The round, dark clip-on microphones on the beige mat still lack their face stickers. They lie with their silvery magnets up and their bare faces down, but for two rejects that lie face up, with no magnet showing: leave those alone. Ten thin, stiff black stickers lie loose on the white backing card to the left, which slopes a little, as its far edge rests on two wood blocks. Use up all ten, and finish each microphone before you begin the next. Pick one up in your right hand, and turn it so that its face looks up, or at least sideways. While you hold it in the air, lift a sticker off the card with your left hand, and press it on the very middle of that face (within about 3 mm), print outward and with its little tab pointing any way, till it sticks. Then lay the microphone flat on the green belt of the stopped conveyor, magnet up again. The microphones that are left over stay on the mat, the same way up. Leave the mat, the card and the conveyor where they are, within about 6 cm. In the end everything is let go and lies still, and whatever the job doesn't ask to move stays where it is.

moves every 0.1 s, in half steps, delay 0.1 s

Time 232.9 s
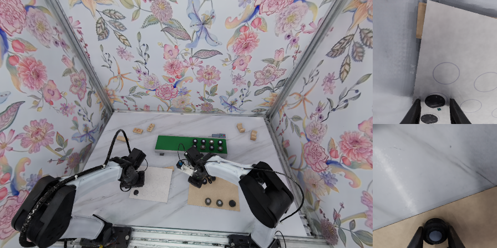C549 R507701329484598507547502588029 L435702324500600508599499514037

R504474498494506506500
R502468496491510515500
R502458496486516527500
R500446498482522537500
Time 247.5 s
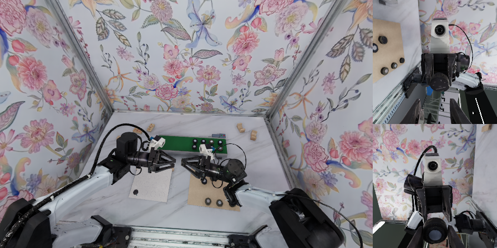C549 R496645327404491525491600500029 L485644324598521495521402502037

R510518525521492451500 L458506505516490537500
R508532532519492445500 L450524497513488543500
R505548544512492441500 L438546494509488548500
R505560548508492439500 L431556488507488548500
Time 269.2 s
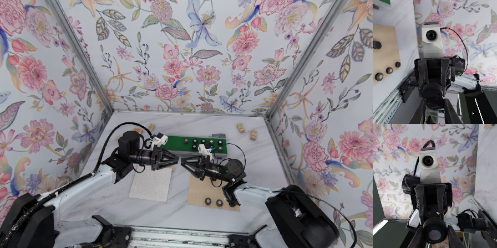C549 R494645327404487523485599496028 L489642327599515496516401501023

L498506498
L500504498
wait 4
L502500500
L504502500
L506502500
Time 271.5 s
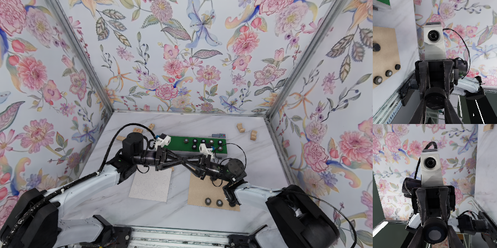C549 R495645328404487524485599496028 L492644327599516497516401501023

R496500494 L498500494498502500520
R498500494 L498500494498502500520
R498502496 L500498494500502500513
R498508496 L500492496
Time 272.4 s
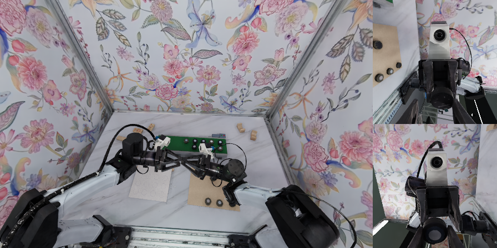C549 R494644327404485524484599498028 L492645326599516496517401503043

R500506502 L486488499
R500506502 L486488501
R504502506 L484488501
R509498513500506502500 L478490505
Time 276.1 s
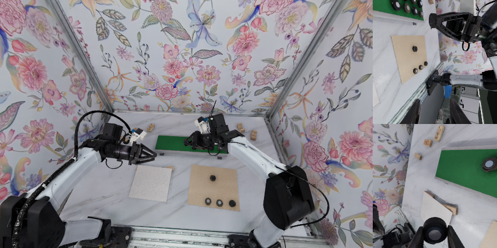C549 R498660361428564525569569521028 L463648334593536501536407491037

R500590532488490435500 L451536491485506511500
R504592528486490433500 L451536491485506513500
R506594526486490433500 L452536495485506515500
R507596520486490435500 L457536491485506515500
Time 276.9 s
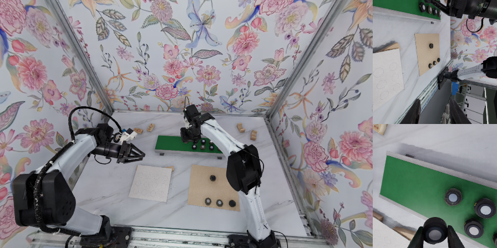C549 R495679377468592523593526525029 L450653336589545499545411493037

R511556483487492459500 L487522489483502511500
R511552475486494465500 L491520489485502509500
R512550471486494469500 L491518489483502509500
R514546469486494469500 L491518491483500509500
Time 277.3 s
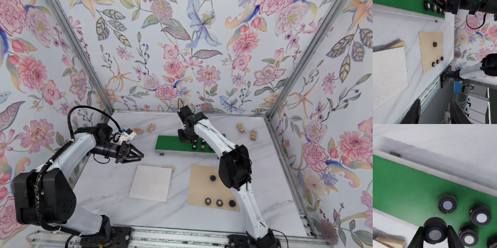C549 R495682379480595524595514527029 L449654336588548498548413493037

R510542473488494471500 L491518491483500509500
R506538474489494477500 L493518490482500507500
R508540469485496481500 L493518490483500509500
R508540471485496485500 L493518490483500509500
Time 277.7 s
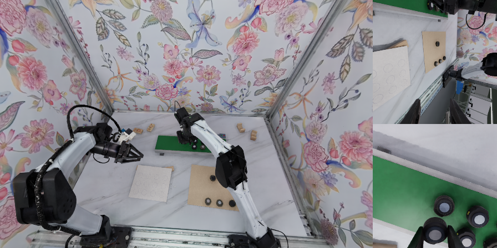C549 R495685379488596525596505528029 L448654336586551498551414493037

R508538473485496489500 L493516490482500507500
R506538474485496489500 L495516488482500505500
R504536472485496491500 L497516488482498503500
R504536474485496491500 L497516488482498503500
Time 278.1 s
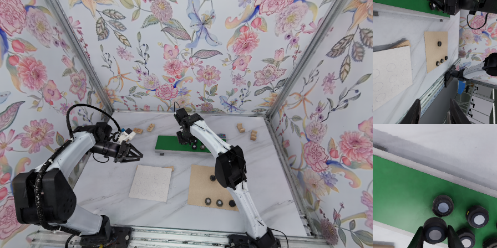C549 R496685379489596524596504528029 L447655337585553498552415493037

R504536472485496491500 L497516490482498503500
R504536474485496491500 L497514490484500503500
R504536474485496491500 L500510492488500503500
R504536472485496491500 L500504494492500500500
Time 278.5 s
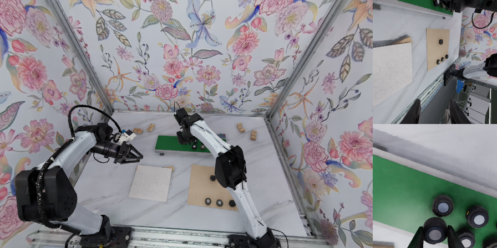C549 R496686379489596524596503528029 L447657336584554495554416498037

R504532474485498491500
R505524476490498493500
R503512484494498496500
R504508492
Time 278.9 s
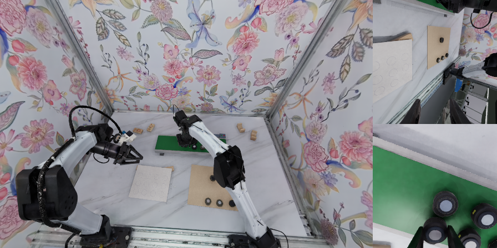C549 R496689377492598520596502529029 L447657335584554494554416500037

R504504496
hold
hold
hold
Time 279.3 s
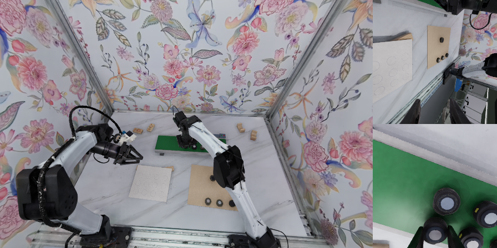C549 R496690376493598518596501529029 L447657335584554494554416500037

R500496502
R498498504
R498500504
R498498504500500502514
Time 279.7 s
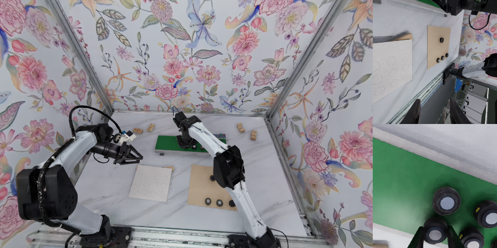C549 R496690376493598518596501529029 L447657335584554494554416500037

R498498504502500502512
R500486502502500502508
R500476502
R505458492
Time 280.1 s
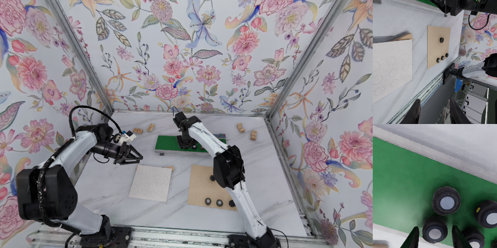C549 R497691375494598517596501529040 L447657335584554494554416500037

R511442483
R522424467
R533408450506500504500
R533402450508502505500
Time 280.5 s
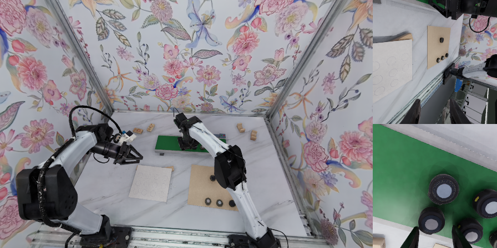C549 R499690371496599513596500530040 L447657335584554494554416500037

R522408467513502509500
R515430479513502509500
R509454487510500507500
R507462490508500505500
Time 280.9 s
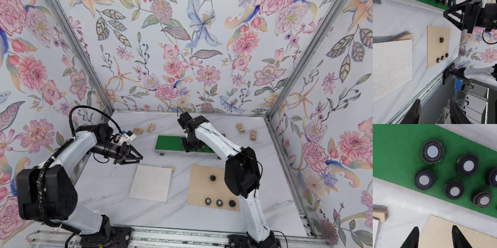C549 R504681363496599514596500530040 L447657335584554494554416500037

R504460494510502507500
R504456496512502507500
R504452496512502507500
R502452500512500507500
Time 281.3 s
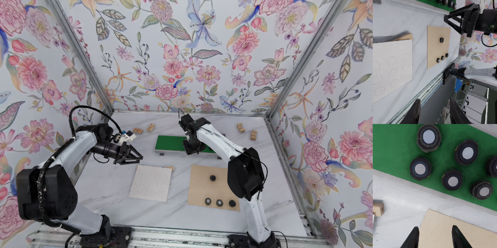C549 R506681360496599513596500530040 L447657335584554494554416500037

R502454498512500507500
R504458496510500507500
R502460500510502507500
R498460506510502507500
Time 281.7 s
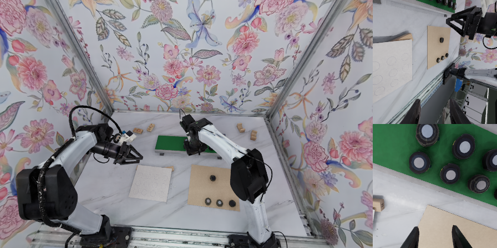C549 R507679358496599513596500530040 L447657335584554494554416500037

R496462508510502507500
R496464508510502507500
R496464508510502507500
R496464508510500507500
R496468506510500505500
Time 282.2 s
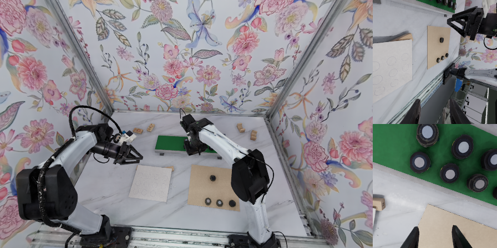C549 R507678358495599515596500530040 L447657335584554494554416500037

R498478504506500504500
R500492502
R500504502
R500506502
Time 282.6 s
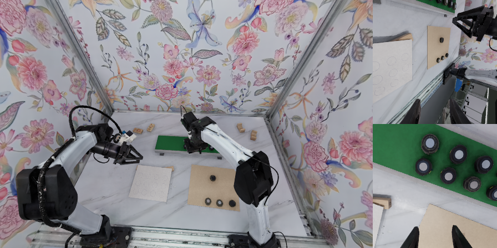C549 R507674359493598519595502530040 L447657335584554494554416500037

R500506502
R500506502
R500506502
R500506502
R500506502
R500506502
R500506502
R500504500
R500504500
R500504500
R500504502
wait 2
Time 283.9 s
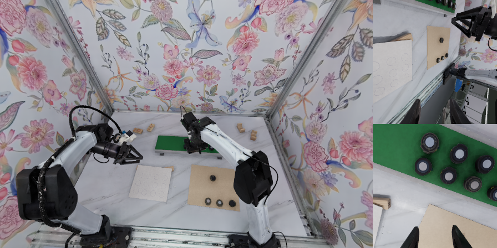C549 R507675359493598518596501530040 L447657335584554494554416500037

hold
R500496500
hold
hold
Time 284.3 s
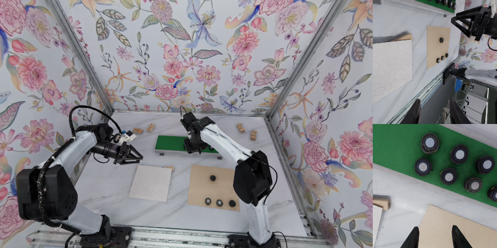C549 R506675359493598518596502530040 L447657335584554494554416500037

hold
hold
hold
hold
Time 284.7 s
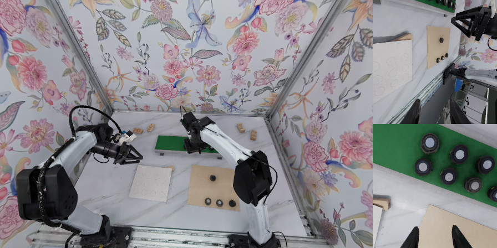C549 R506675359493598518596502530040 L447657335584554494554416500037

done
